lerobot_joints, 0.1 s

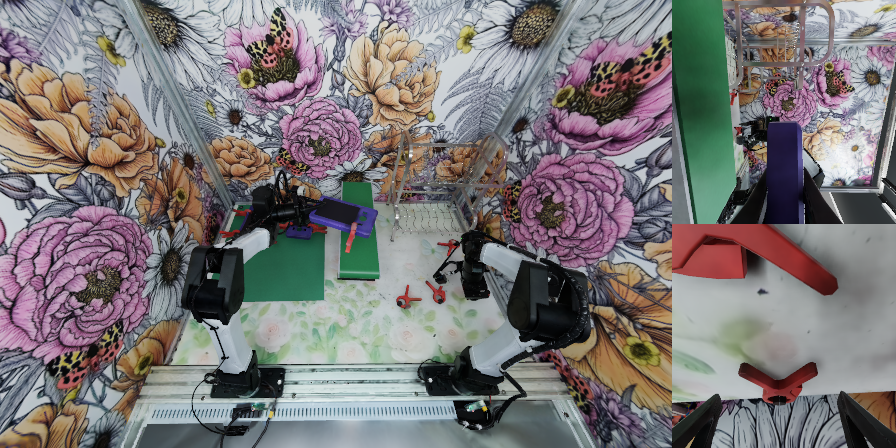R joints -14 99 59 -46 20 -99, 277 -432 43, -3 -34 -94, 99 -11 1, 92. L joints -6 111 73 38 72 -91, 453 99 275, 23 -97 -1, 0 -1 100, 22. Camera -65 58 796, 65 -1 -76, -1 -100 0
{"right_j1.pos": -14.1, "right_j2.pos": 99.1, "right_j3.pos": 59.0, "right_j4.pos": -46.4, "right_j5.pos": 19.6, "right_j6.pos": -98.5, "right_grip.pos": 100, "left_j1.pos": -5.7, "left_j2.pos": 110.7, "left_j3.pos": 73.3, "left_j4.pos": 38.3, "left_j5.pos": 71.6, "left_j6.pos": -90.9, "left_grip.pos": 24}

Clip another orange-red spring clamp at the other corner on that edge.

{"right_j1.pos": -14.2, "right_j2.pos": 99.3, "right_j3.pos": 58.9, "right_j4.pos": -46.3, "right_j5.pos": 19.5, "right_j6.pos": -98.7, "right_grip.pos": 100, "left_j1.pos": -5.7, "left_j2.pos": 110.7, "left_j3.pos": 73.3, "left_j4.pos": 38.3, "left_j5.pos": 71.6, "left_j6.pos": -90.9, "left_grip.pos": 0}
